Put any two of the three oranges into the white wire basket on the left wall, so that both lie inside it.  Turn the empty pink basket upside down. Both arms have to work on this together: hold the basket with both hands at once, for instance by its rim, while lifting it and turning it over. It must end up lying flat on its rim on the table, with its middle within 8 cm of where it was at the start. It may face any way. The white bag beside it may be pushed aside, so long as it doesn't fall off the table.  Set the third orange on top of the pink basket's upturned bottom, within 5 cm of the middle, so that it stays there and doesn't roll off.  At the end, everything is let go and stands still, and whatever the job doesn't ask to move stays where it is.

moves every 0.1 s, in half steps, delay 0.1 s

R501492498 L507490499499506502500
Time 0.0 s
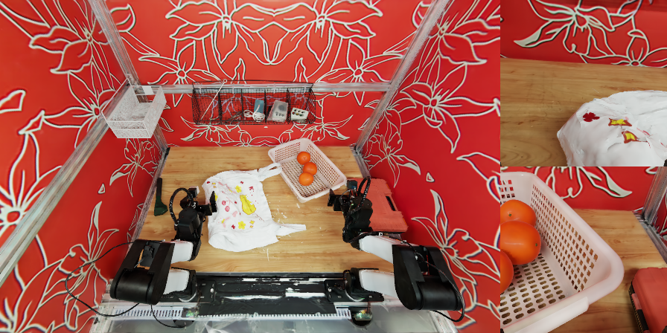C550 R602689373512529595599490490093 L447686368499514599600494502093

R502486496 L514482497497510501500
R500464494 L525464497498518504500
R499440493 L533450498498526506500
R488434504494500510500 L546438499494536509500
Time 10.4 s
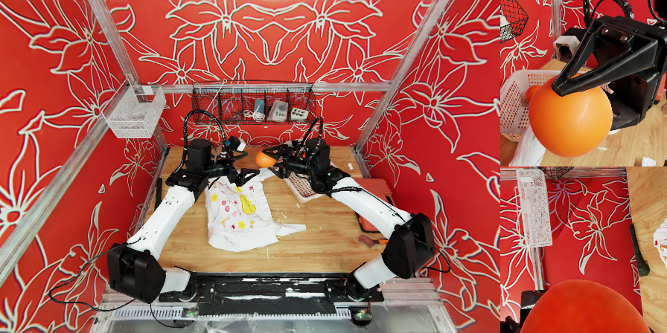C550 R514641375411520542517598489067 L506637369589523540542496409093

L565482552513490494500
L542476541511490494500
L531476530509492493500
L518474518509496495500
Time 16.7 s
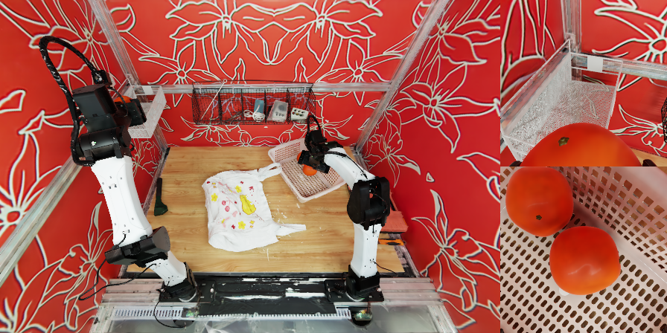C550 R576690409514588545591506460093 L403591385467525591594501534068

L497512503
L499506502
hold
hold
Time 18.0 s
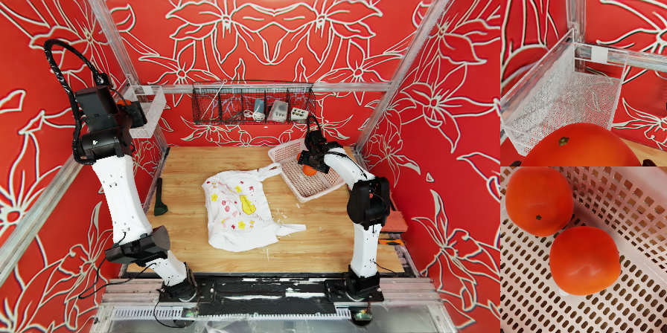C550 R576690408514588545591506460093 L402593386466527590594501535068

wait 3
R501508507499502502500 L492502510502504501490
R503520514499504502500 L485506520502508501490
R505544530499508502500 L468514543502516501490
R510570545501512503500 L459522565502524501490
R514588557501514503500 L451528584504532502490
R518588563503512503500 L455526590508538501490
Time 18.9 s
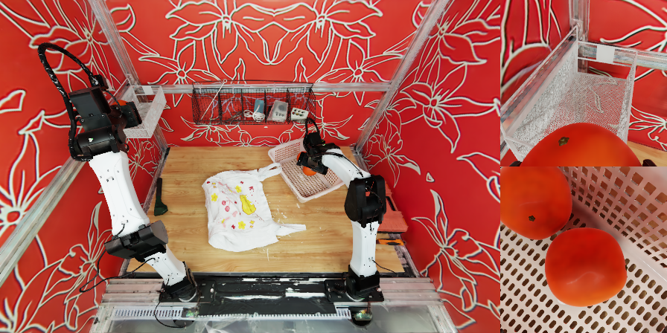C550 R577699411515590542590505457093 L393598393471529591595500530067

R516568561506510502500 L466520583512540503490
R514548557510506502500 L477510577515540506490
R507528546510504502500 L493512560510534506490
R503518540510502502500 L501528546500526504490
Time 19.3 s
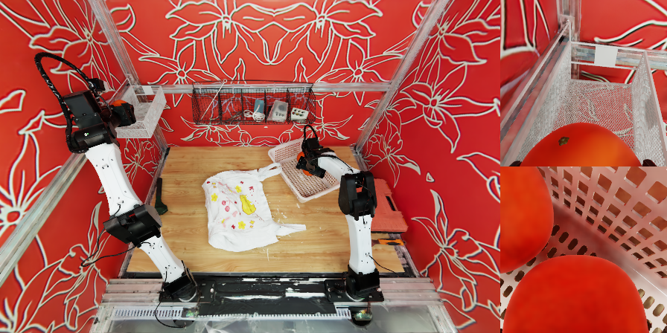C550 R579711417516590541589505454093 L385605406485526595599498516067

R502508531507502503500 L508530527495518502490
R503504525506502502500 L510524513490512503490
R503502519504502502463 L509518504490508503490
R502504516504502502463 L511516500491508501490
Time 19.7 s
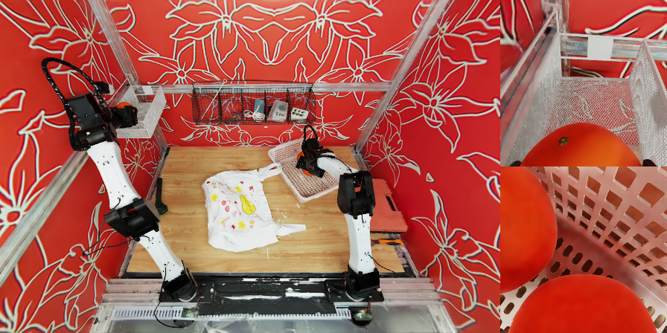C550 R579711419516589543589507454076 L384610410490529595599499511067

R501506513502502501480 L512518498492506499490
R501506513502502501487 L510516502494506500490
R502506512502502501488 L508512501496506498490
R502506505500502500488 L508512501494504498490
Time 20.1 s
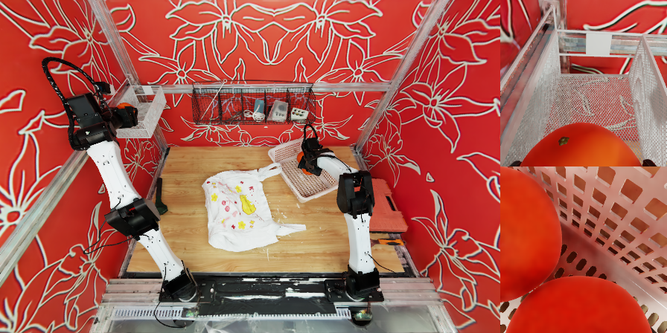C550 R579711420515589544589507454069 L385610409490531595599500510067

R501504503 L508512501494504498490
L508512501494504498490
L507510503
R502502496 L507510503
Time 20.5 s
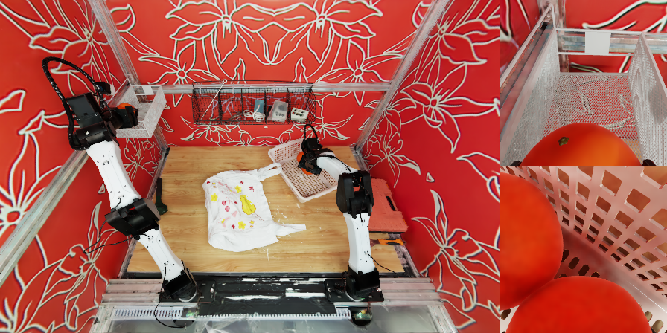C550 R579712421515588544588508454069 L385610409491531594600501509067

L506510502
R502502496 L504510502
R502502496 L501510503
R502502496 L501510503
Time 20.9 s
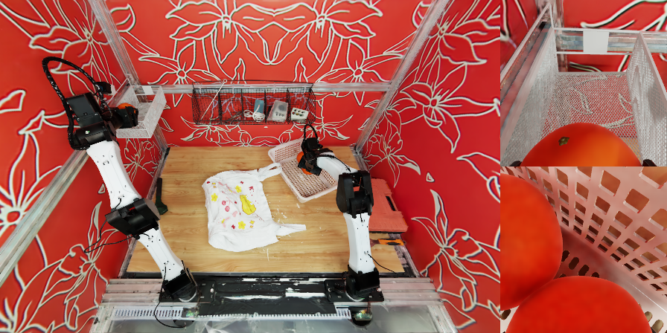C550 R579712421515588544588508454069 L385610409492532594600501509067

L501508503
L499508502
L499508502
L499508502
L499508502
L500508500
L500508500
L500508500
L499508502
L499508502
L500508500
L500508500
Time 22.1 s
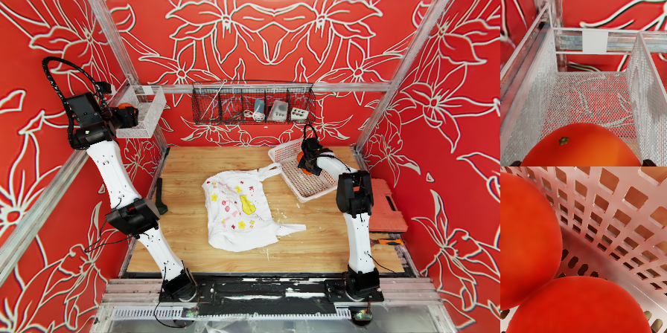C550 R579712421516589544588507454069 L385610409492532595600501508067

L500508500
L501508498
L499508497
R502480496 L499508497497498497515
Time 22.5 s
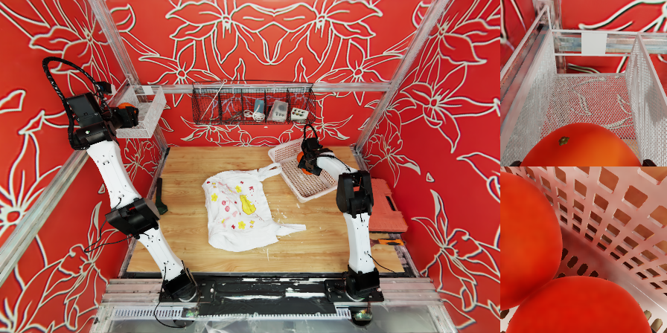C550 R579712421516589544588507454069 L385610409492531595600501508067

R499462493 L499508497497498497515
R496420488 L499508497497498497512
R493378484 L494508498
R486326481509500504490 L494500498500496500500
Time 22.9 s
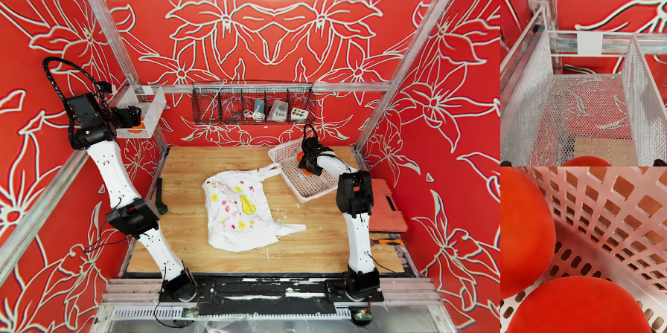C550 R580709419517591539588504453069 L386610410494531595600501506081

R481284477514500508490 L494492500504496502500
R457284457523500522490 L494474500510496506500
R432304440530498538490 L493456501517496511500
R401354419531494556490 L498438484521496511500
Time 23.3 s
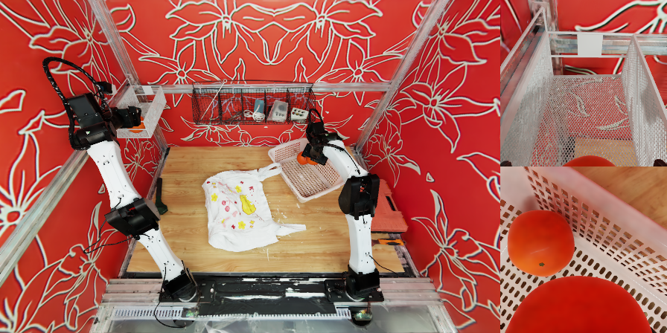C550 R578682415512588546587513452069 L386610410494530595600501506081

R379386425533490567490 L505422467527496513500
R357398431538486582490 L515412435529496509500
R343388441544484593490 L523404410528496505500
R329368437545476602490 L536394389529498503500
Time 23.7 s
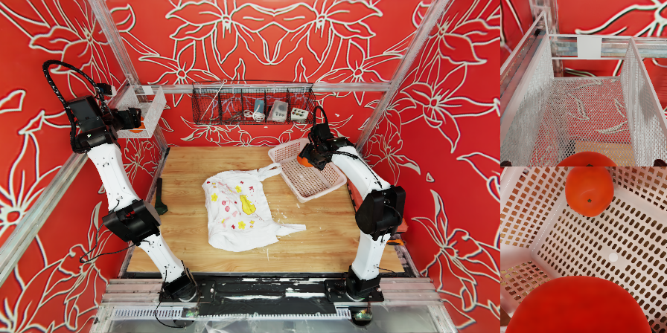C550 R562674399485583553579542456069 L387610405493528596600499508081

R322344434546470609490 L545384382534502507500
R319332431541462612490 L586382390537512511500
R318332422535456611490 L623384399539520516500
R331340421529450600490 L662396421538530518508
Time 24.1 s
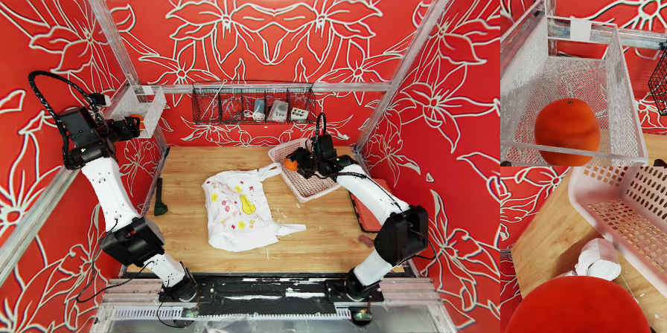C550 R539661387445560559554579470069 L396609389496527596599491507081

R347346421523448591490 L685410437536536519508
R379360432522454574490 L694432447533546520507
R404370438520458562490 L685450448531548519500
R440390452521470543490 L673468445530554516500
